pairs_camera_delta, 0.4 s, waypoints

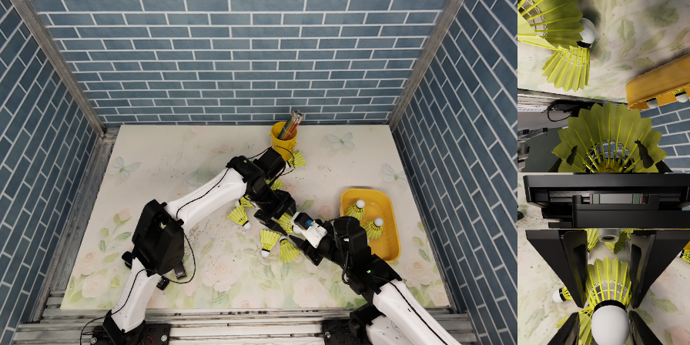R 108 162 836, -62 -21 76, 61 -74 29, 43. L 84 146 860, 59 69 42, 63 -72 28, 49. Camera 926, 1 -57 -82

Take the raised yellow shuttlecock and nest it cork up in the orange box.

R: position x=+0 y=-7 z=-3 rotation rx=+1.3 ry=-0.1 rz=+1.4 grip=-6 | L: position x=+0 y=+0 z=+0 rotation rx=+0.1 ry=+0.1 rz=+0.0 grip=-7
